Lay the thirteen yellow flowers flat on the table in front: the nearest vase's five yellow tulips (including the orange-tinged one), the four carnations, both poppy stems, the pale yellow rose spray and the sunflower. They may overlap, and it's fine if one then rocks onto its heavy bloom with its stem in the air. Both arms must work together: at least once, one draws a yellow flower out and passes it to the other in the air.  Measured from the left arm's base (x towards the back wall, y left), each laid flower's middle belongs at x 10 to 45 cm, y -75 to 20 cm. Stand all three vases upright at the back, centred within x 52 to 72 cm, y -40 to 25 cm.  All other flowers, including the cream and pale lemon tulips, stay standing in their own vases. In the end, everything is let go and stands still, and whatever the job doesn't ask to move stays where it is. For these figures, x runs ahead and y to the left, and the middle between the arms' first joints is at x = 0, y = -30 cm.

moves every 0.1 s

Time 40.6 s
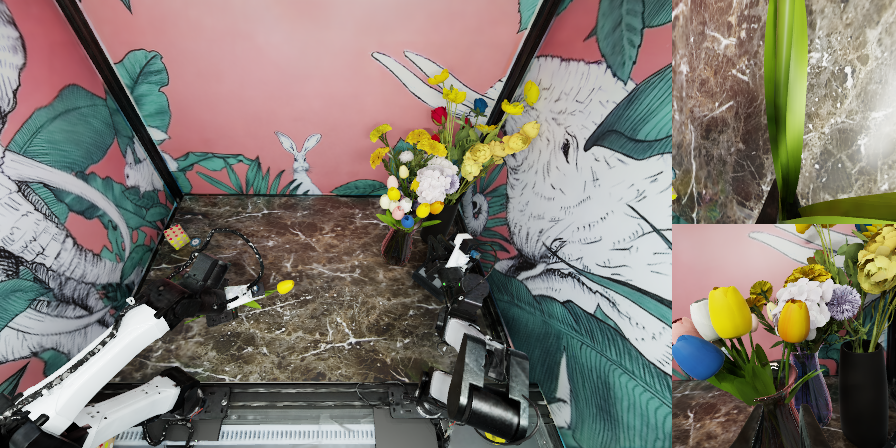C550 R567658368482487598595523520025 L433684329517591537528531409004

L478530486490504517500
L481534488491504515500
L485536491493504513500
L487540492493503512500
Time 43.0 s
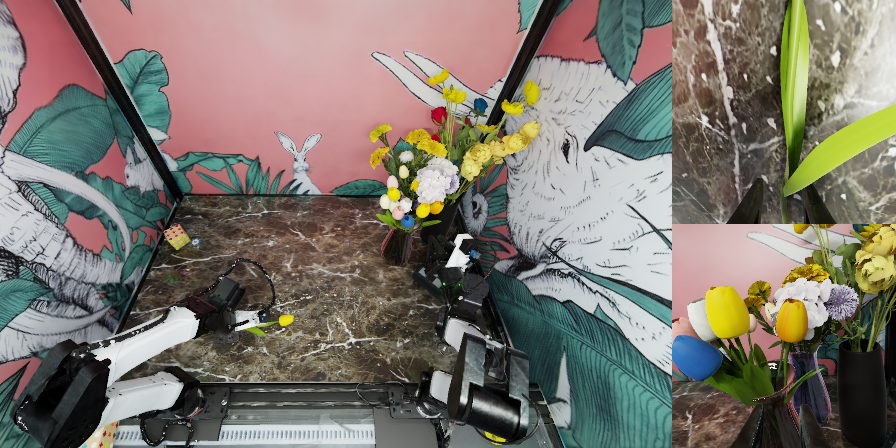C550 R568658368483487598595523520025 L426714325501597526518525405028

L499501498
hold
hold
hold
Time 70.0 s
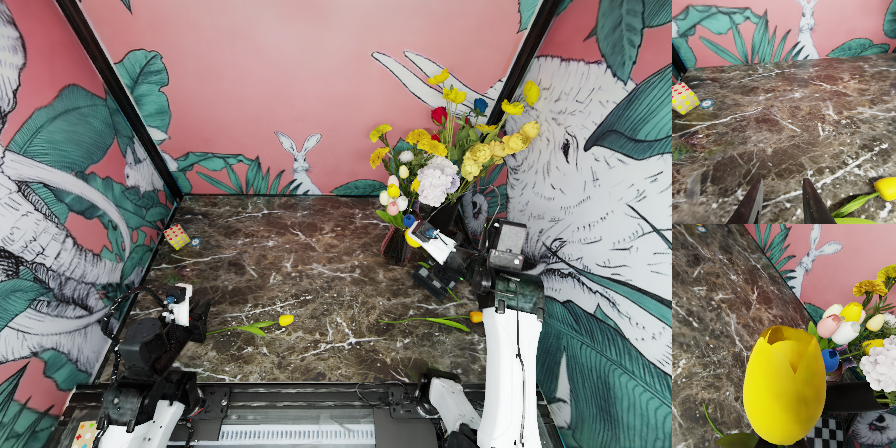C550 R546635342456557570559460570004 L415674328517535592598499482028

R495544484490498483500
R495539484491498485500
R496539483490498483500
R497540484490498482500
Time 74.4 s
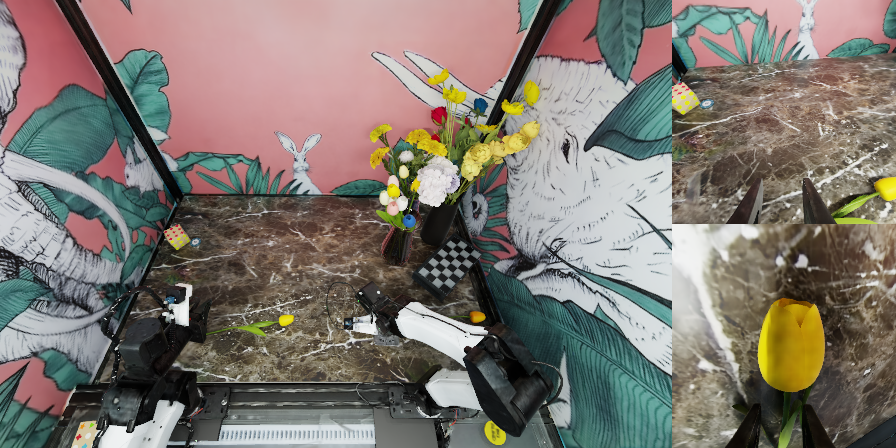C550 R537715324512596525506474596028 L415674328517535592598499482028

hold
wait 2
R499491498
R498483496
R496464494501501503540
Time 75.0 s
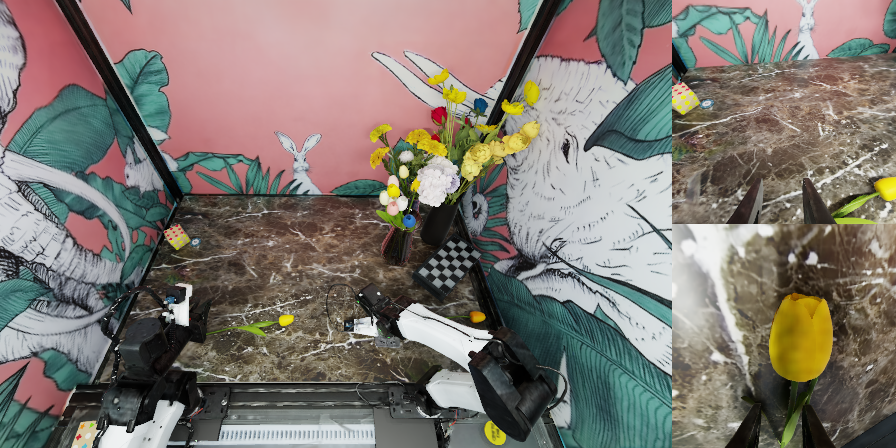C550 R537713323512596525505474597037 L415674328517535592598499482028

R494448495502502505540
R496445502505505512540
R501452505505507516527
R506466509504508519519
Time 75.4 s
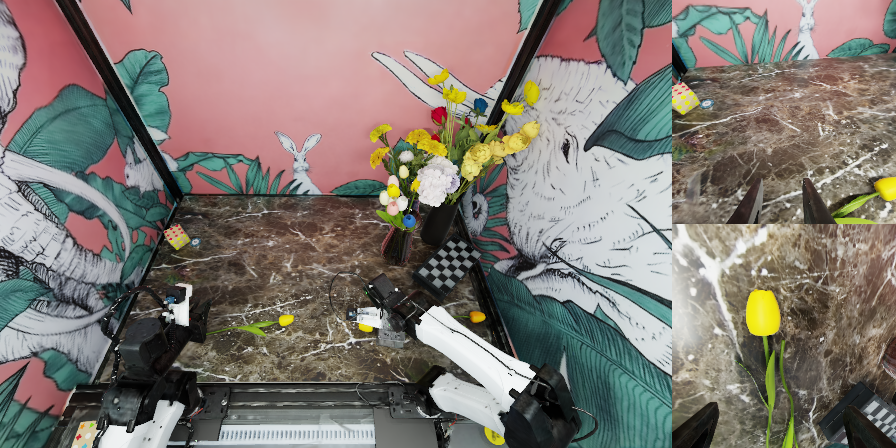C550 R537697324503594533514467593091 L415674328517535592598499482028

R505472514504507520506
R501474522507505522500
R498474528510503524500
R498475534513502525500
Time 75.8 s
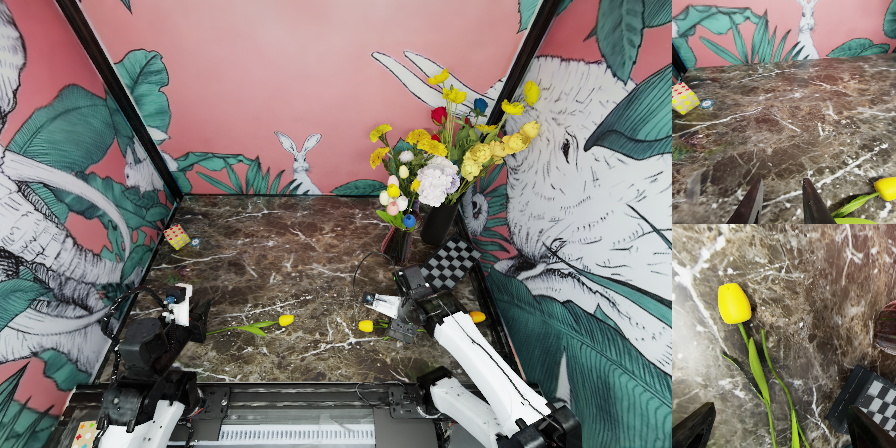C550 R542692327493593536531468589093 L415674328517535592598499482028

R497475539516501526500
R499478542517501526500
R500480543517500525500
R503482543518500525500
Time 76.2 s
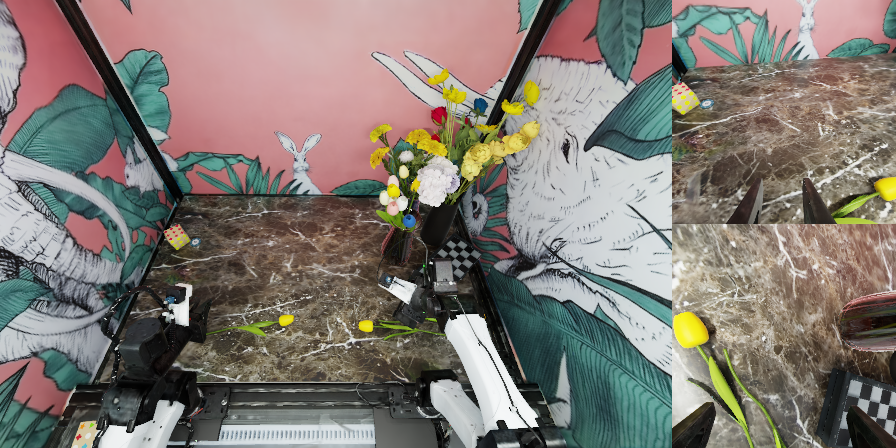C550 R547687338476583550550467580093 L415674328517535592598499482028

R505483544518500525500
R508482544519500525500
R509480544520500524500
R511478544521500524500
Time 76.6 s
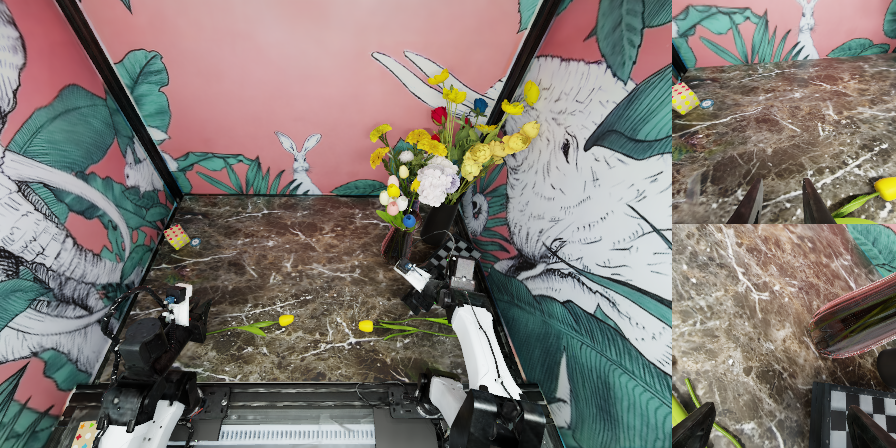C550 R553687349464570561564471571093 L415674328517535592598499482028

R513477543521501524500
R516477541521502525500
R516476538521502524500
R510477528518500518500
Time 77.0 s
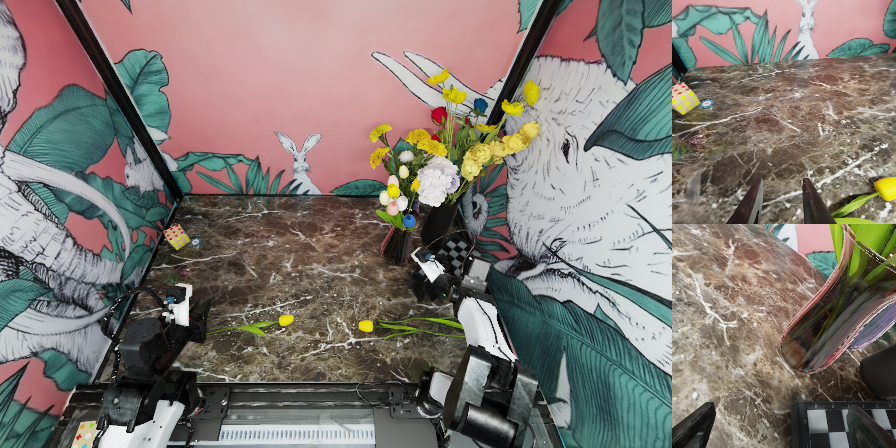C550 R559685358456555571574478563093 L415674328517535592598499482028

R509476525517500517500
R509476522516500516500
R511480521514500516500
R510483518513500515500
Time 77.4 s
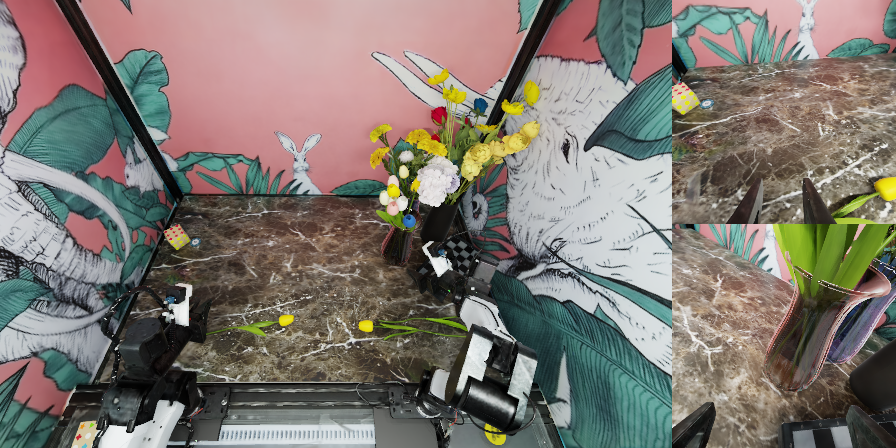C550 R563683364452539578581485557093 L415674328517535592598499482028

R508482515513500513500
R507483513513500512500
R507483511512500511500
R506484510511500508500
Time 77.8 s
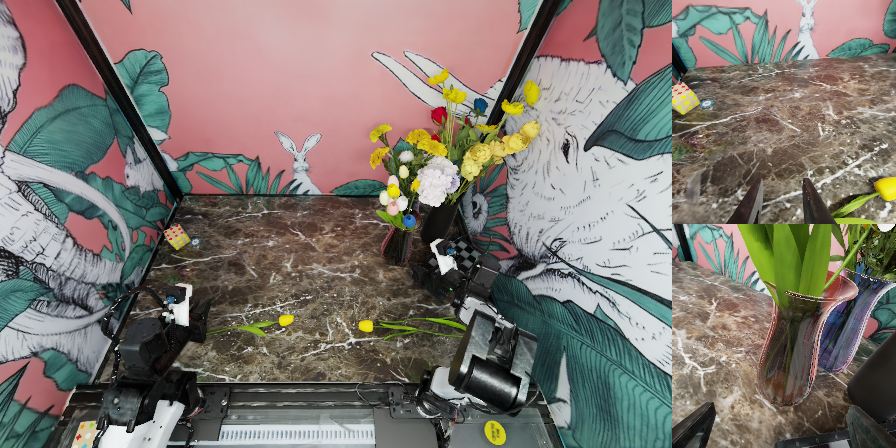C550 R565681367450528582584492554093 L415674328517535592598499482028

R505484509512501511500
R505484510513502514500
R504487508512501514500
R504483507512501512500
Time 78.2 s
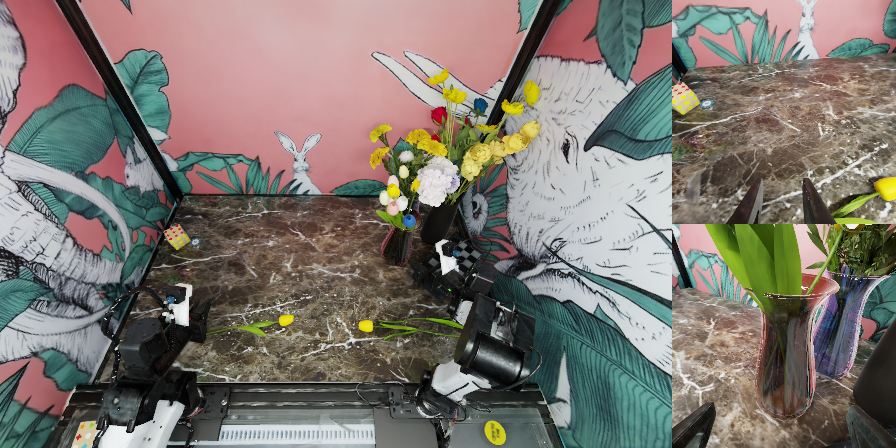C550 R565682369450517585586503550093 L415674328517535592598499482028

R503479505512500506500
R502480503511499502500
R501485501509499500500
R501491500506498499500
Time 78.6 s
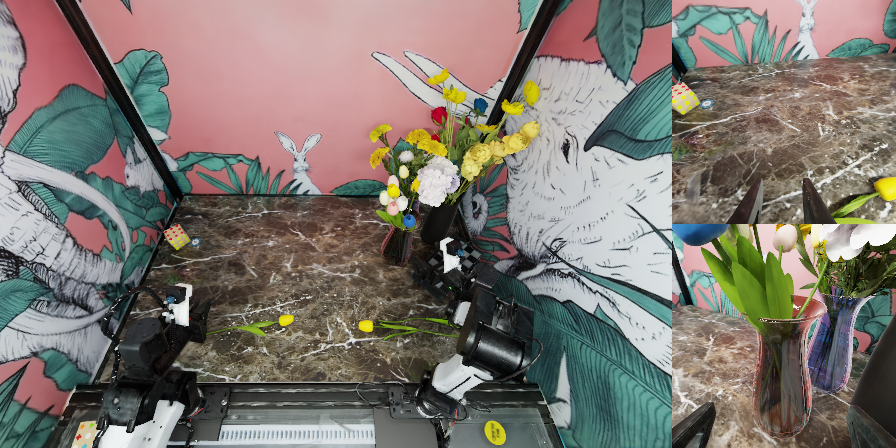C550 R566678370451509587587503549093 L415674328517535592598499482028

R501495499504498499500
R501496500504498499500
R501497500503499499500
R501497500
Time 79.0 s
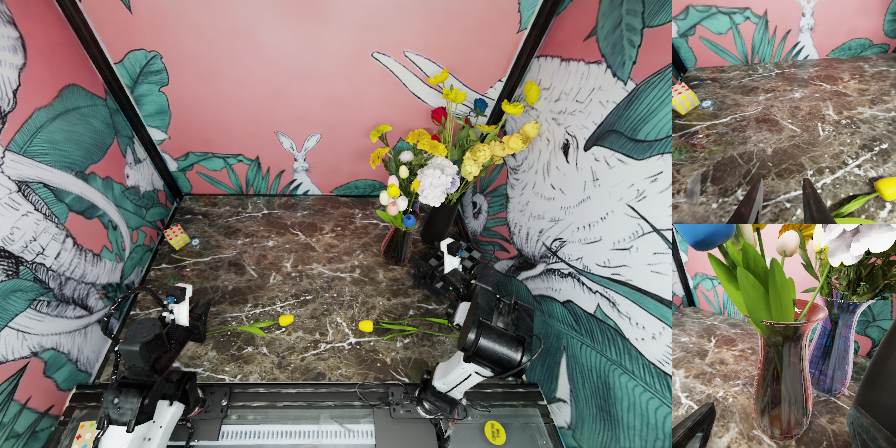C550 R566678370450507586586502550093 L415674328517535592598499482028

R501497500
hold
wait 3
R497500507
R493500513
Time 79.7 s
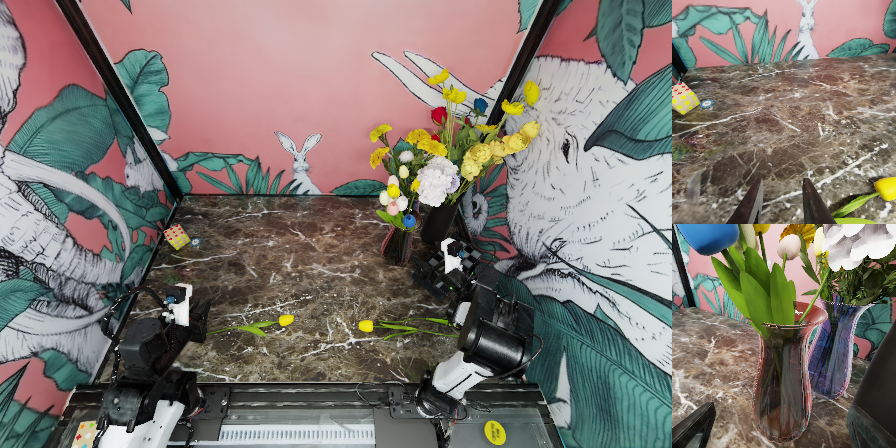C550 R566677370449506586586501551093 L415674328517535592598499482028

R487501525
R482501536
R488500531
R491500531501504499500
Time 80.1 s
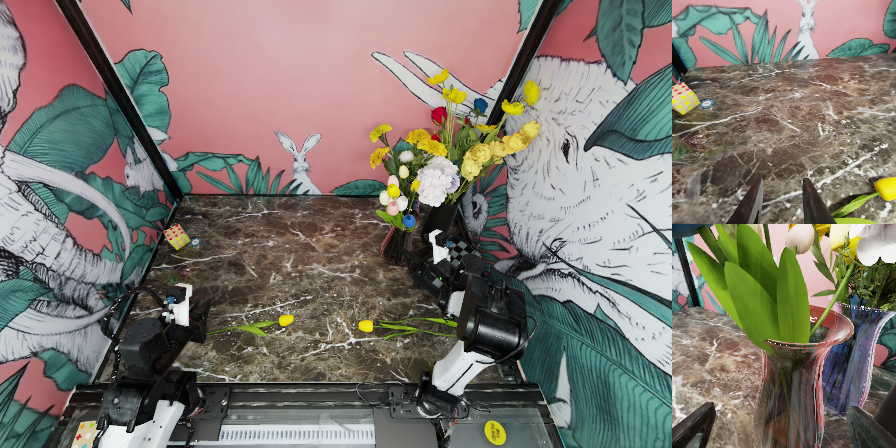C550 R559679378446507584584502554093 L415674328517535592598499482028

R492499529501504499500
R494499526501504499500
R492499524501503500500
R493500521500504500500
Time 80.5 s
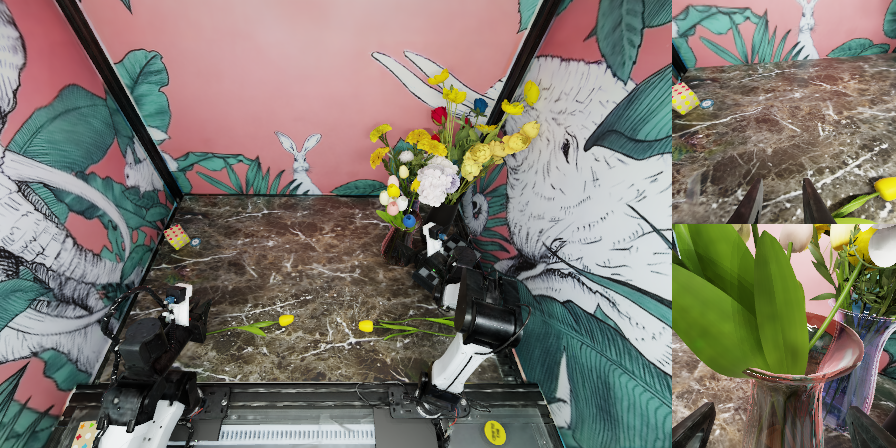C550 R557679385448507585585501553093 L415674328517535592598499482028

R493500521500503500500
R494500519
R497500516
R497502514
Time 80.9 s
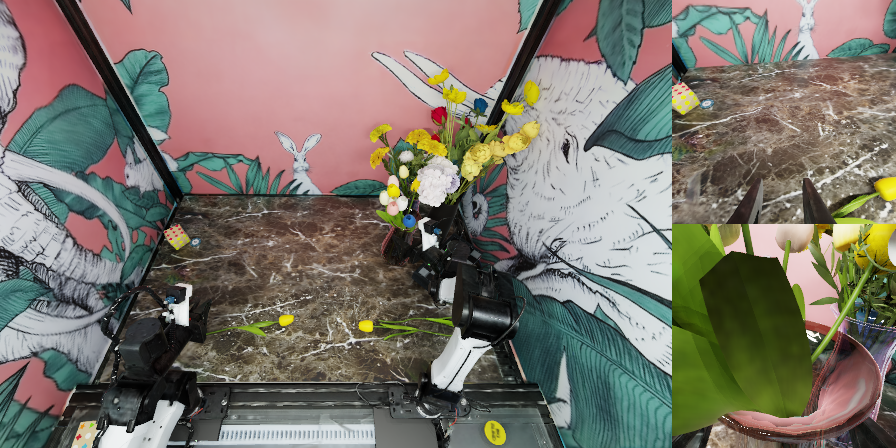C550 R555678389448506585585500552093 L415674328517535592598499482028

R496502512
R495502513
R496503513
R496503512
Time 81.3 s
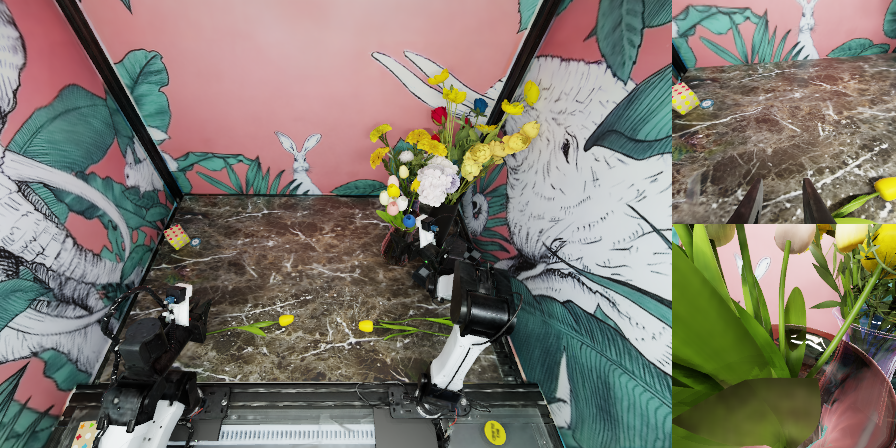C550 R553678392448506585585499552093 L415674328517535592598499482028

R498504509498502501494
R499503506498502501494
R500503505498502501488
R499503505499502500488
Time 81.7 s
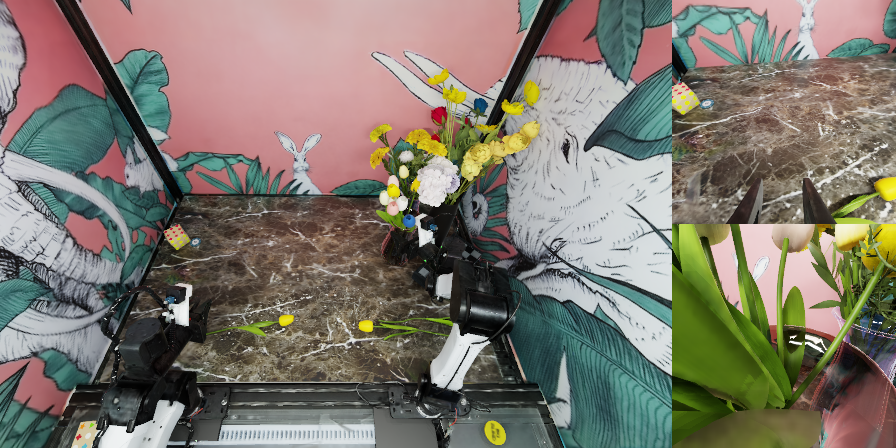C550 R553678393449506586586500551082 L415674328517535592598499482028

R499503505499501500488
R499503504499501500488
R500502503499501500488
R500501501499501500488
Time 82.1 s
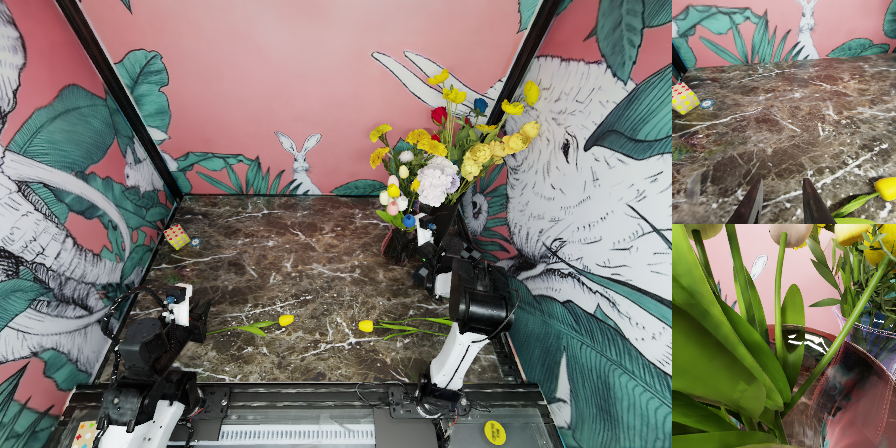C550 R553679394449507586586500551068 L415674328517535592598499482028

R500501501500500500488
R501501500499500500494
R500501500500500500494
R500501500500500500494
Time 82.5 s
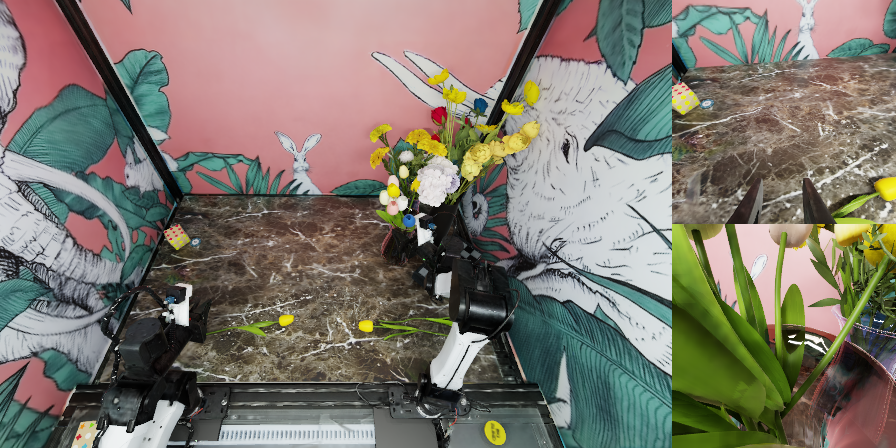C550 R553679394449507586586500551068 L415674328517535592598499482028

R500500500500500500504
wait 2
R495496497
R489492493
R479492487
R470492480
R464493475
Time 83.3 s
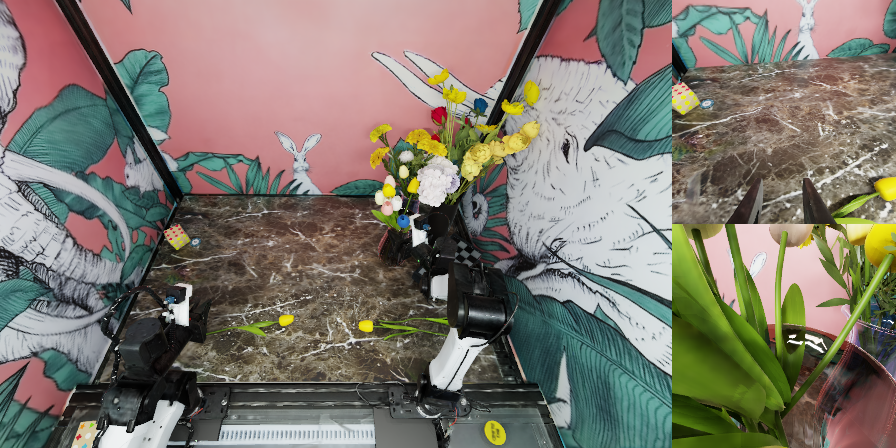C550 R548679392452508587588500548068 L415674328517535592598499482028

R461493473
R463492474
R465492474
R466488481501502501500
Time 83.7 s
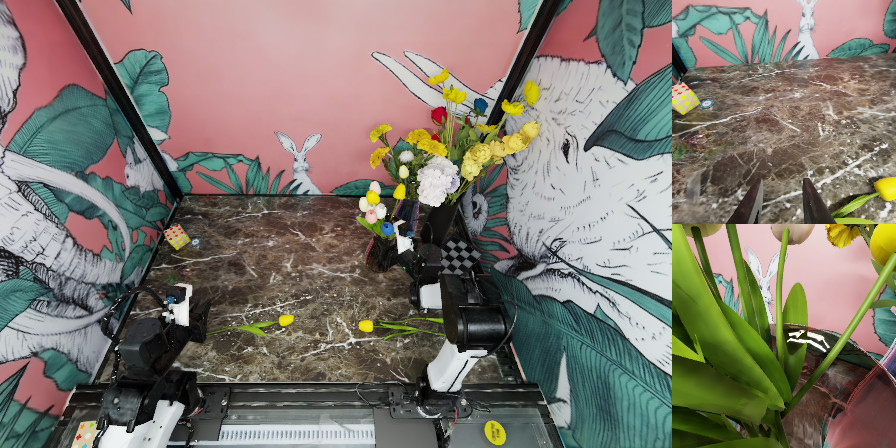C550 R537679386451509587587500549068 L415674328517535592598499482028

R467484487502506501500
R467479499502513501500
R469474509503519502500
R483474511504517502500
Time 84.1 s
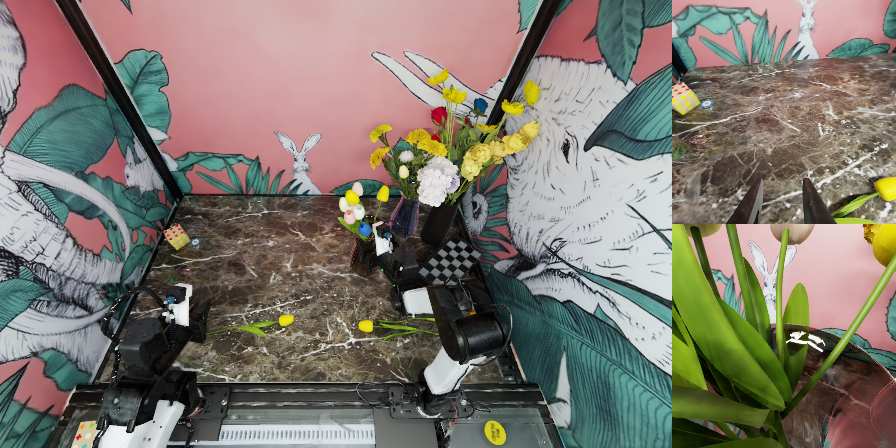C550 R522679385459513590591499542068 L415674328517535592598499482028

R485473517505521502500
R484472521507525503500
R479472527508530503500
R473473527509530503500
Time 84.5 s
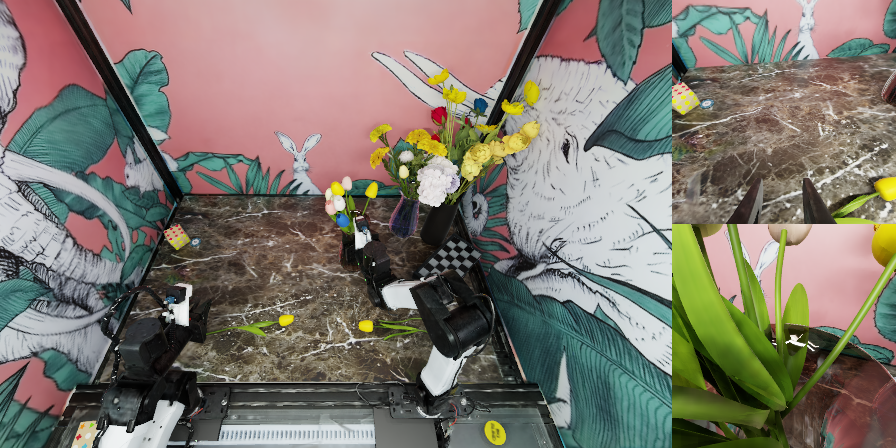C550 R514678389475516596596496526068 L415674328517535592598499482028

R475474524509531504500
R478475522509532504500
R480475520509533505500
R481476518508532505500
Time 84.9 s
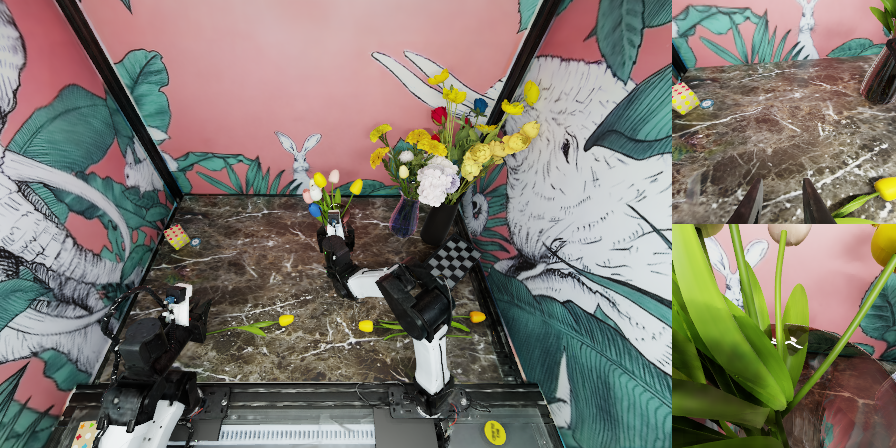C550 R499678397504513599600492497068 L415674328517535592598499482028

R491476512508525505500
R494477509507522505500
R495478507507520505500
R490479508507519505500
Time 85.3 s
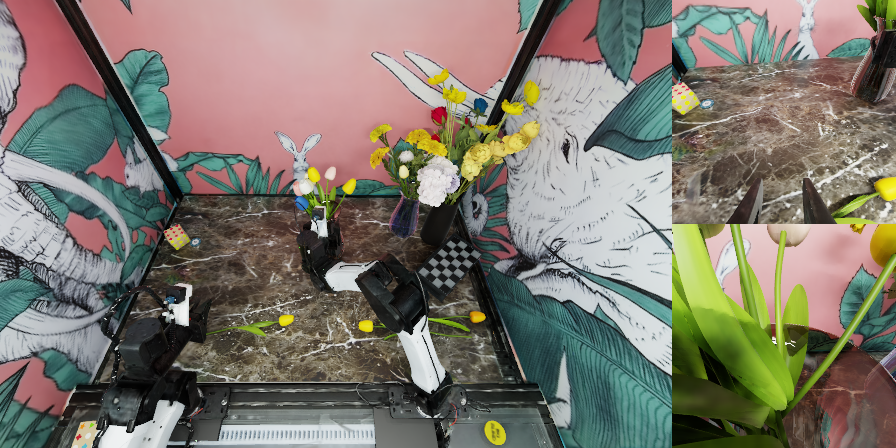C550 R493678400523511597597491477068 L415674328517535592598499482028

R495479506507514506500
R499484501507509506500
R502488500506506506500
R502491501506505505500
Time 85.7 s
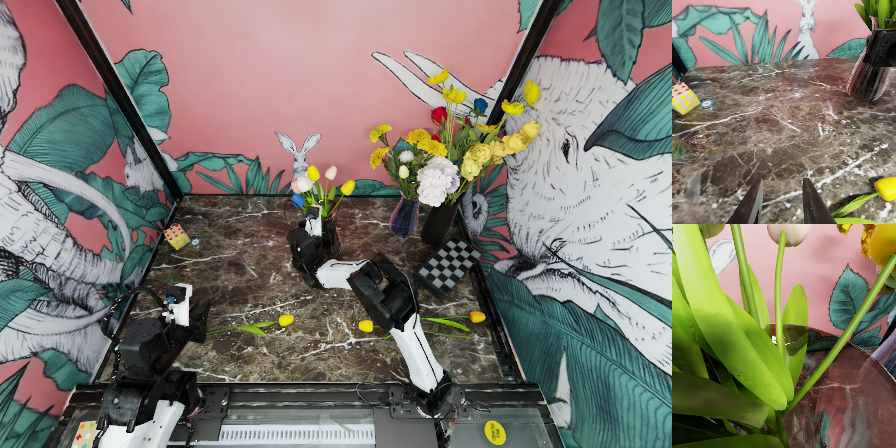C550 R491678401532510594595492469068 L415674328517535592598499482028

R500493502506503505500
R500493503505502504500
R500496503504501504500
R499499503504500503500
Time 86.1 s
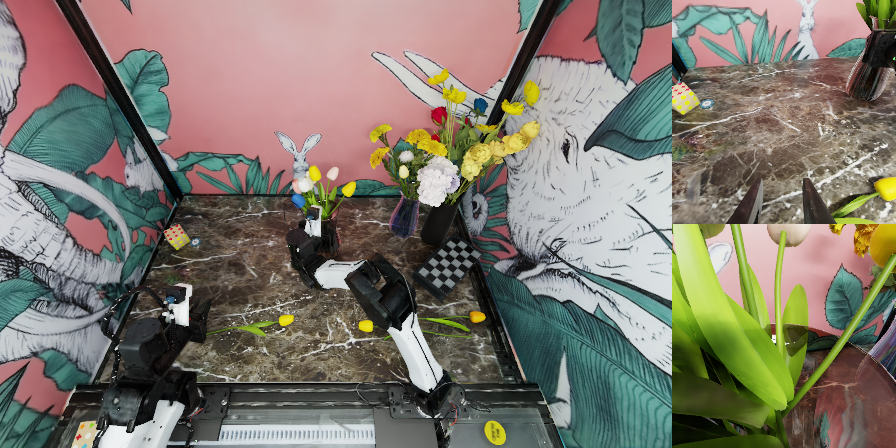C550 R492678401534508594594494466068 L415674328517535592598499482028

R500501502503500503500
R499501502503500502500
R499501502
R499501502
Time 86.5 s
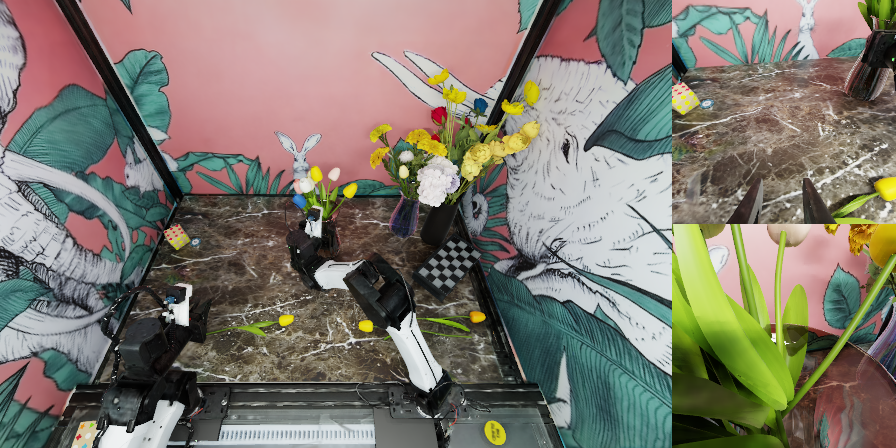C550 R492679401535507593594497465068 L415674328517535592598499482028

R498500502501498501527
R498500502501498501527
R498500502501498501518
R498500502
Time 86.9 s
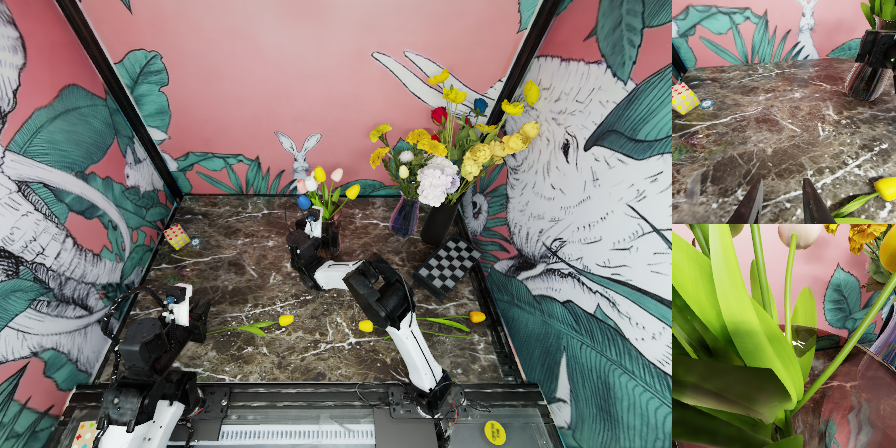C550 R492679401535507593594497465093 L415674328517535592598499482028

R499500502
hold
hold
hold
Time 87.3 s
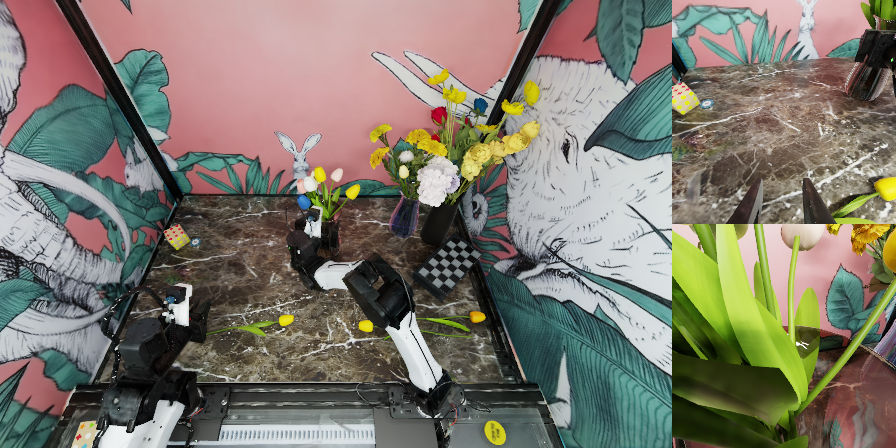C550 R491679401534506594594498466093 L415674328517535592598499482028

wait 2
R498500492
R495500484
R492499472 L505500504501501500540
R488496460 L510500508501502500540
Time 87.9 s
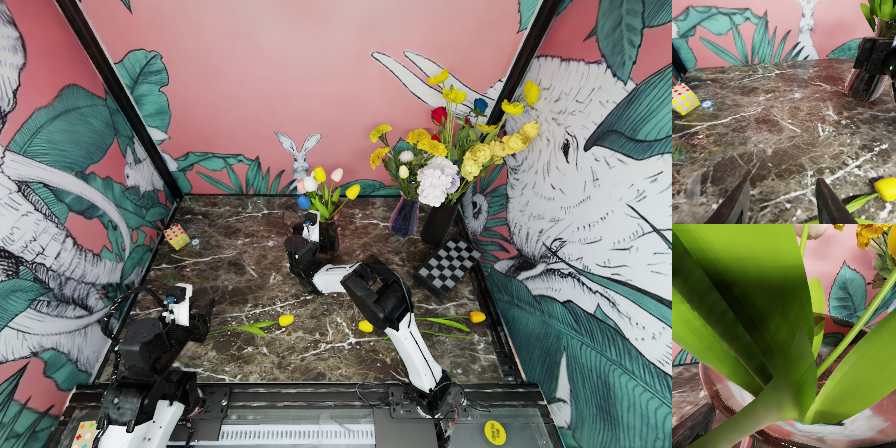C550 R489682397532508594595495468093 L416674329518535592598500481057

R490489460 L512500510501502500540
R499480458504504503500 L517503518501501499527
R508474457506506505500 L521503524502499498517
R514475457506506505500 L524502526504499498505
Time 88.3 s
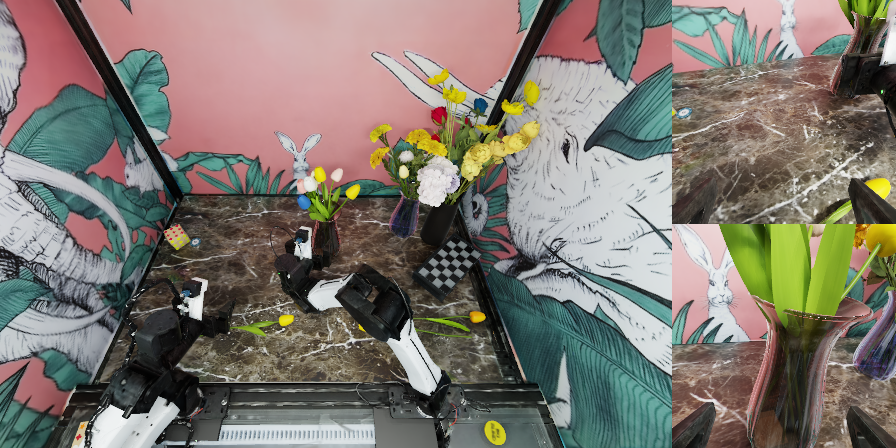C550 R485683384531507595595491470093 L424676333525537589596500473093

R527478467506508505500 L526498528506497497500
R538480475505508505500 L527492529509495496500
R547482480505509504500 L530489531510494495500
R538481487505508504500 L521488523510495495500
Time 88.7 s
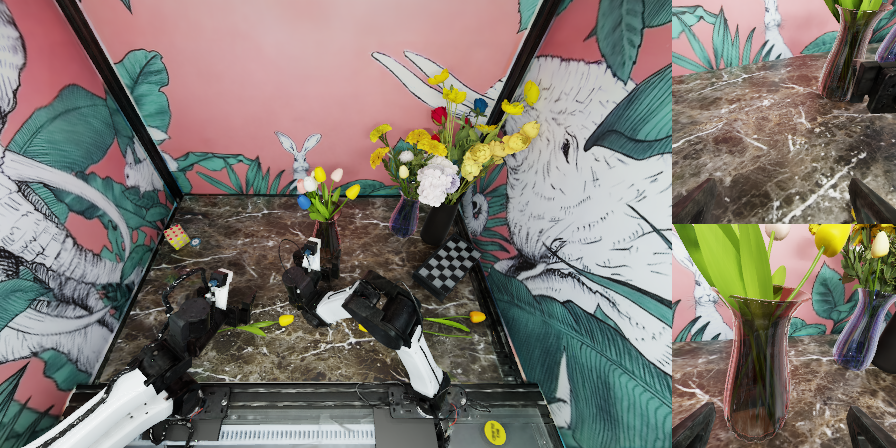C550 R493683375534506594594492466093 L436678340527537589595503470093

R539481495505508504500 L520486522511494494500
R542483499505508504500 L523486522512494493500
R551486500504508503500 L532488523512495493500
R539485500504506504500 L524493518508496495500
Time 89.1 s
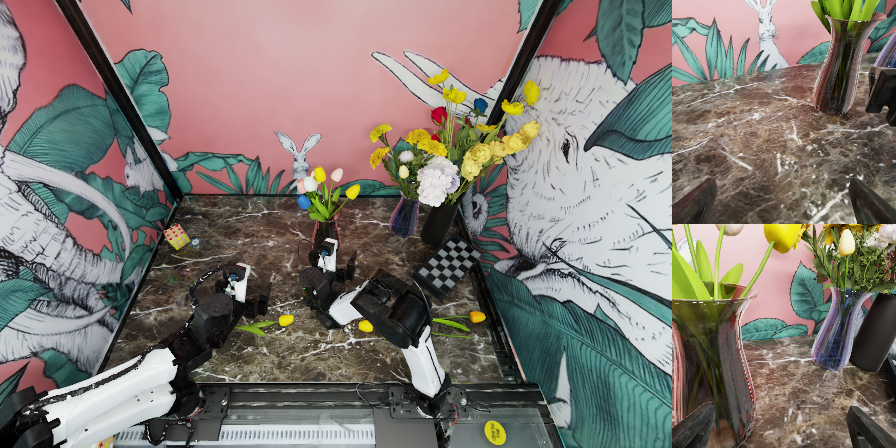C550 R506683375541504591591492459093 L445681346525533591596505471093

R535485505504506504500 L524485518511495493500
R534485509504505504500 L528476520514494491500
R541488512504506503500 L537479523513494492500
R534489509503505502500 L528483518510496493500
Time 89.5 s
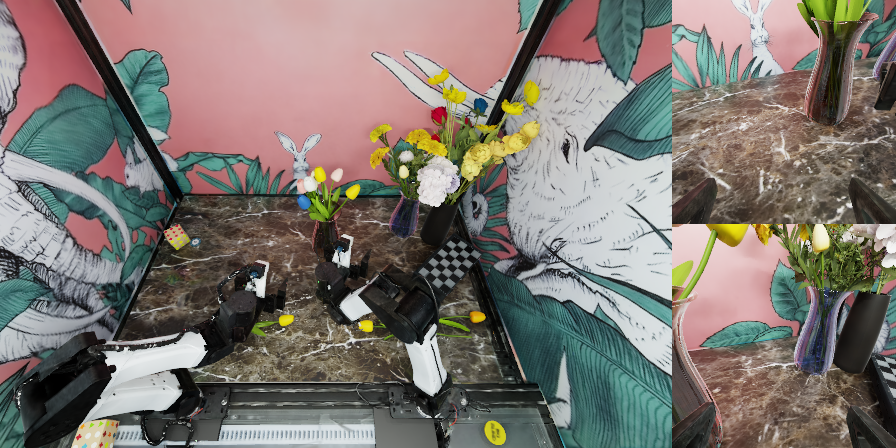C550 R517682378548503588588494453093 L455682351524528593596506473093

R531488512504505502500 L525481517511495492500
R530488516504504502500 L528478519513495491500
R535490521504505501500 L537486522512496494500
R529493516503505501500 L528490515509497496500
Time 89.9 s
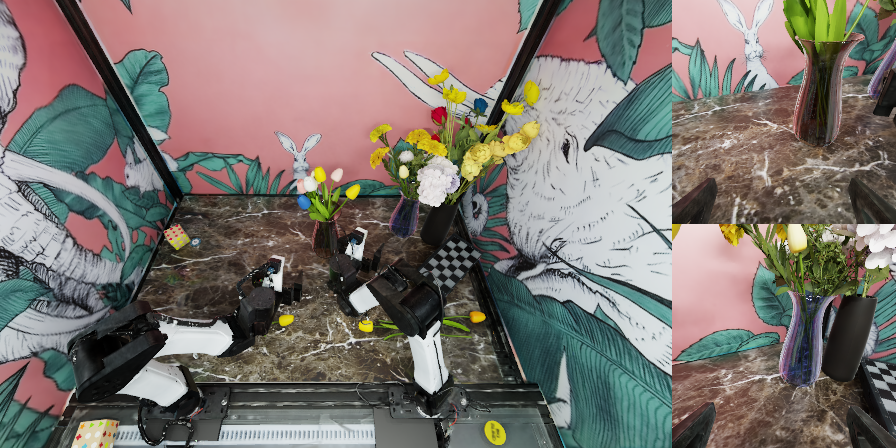C550 R528681384553501585584496447093 L465682357523520595597503476093

R525495519502504500500 L526488516510497495500
R523498523502504500500 L528487518511496495500
R526498529502504500500 L535493522511496496500
R522498524502504500500 L527495515508497498500
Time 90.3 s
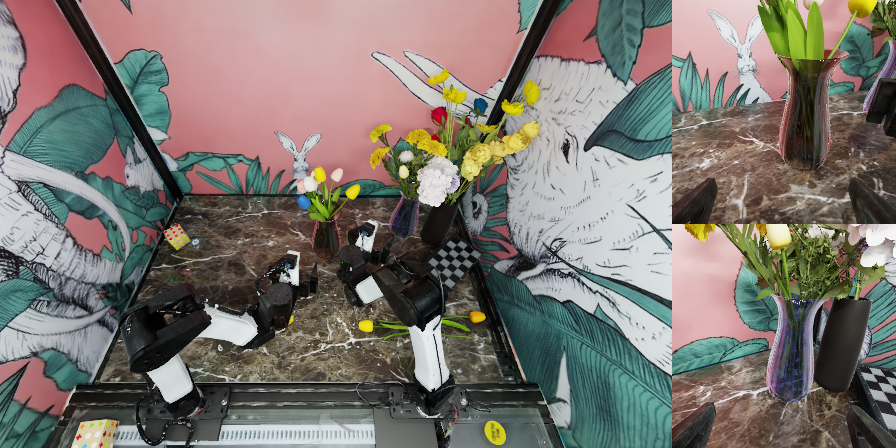C550 R537681390558500581581497442093 L475681363521511597598502478093

R520497521502503499500 L520494515508497498500
R515496519502502499500 L517492515508497497500
R515496519502502499500 L518496517508498498500
R516496518502502500500 L516500515506498500500
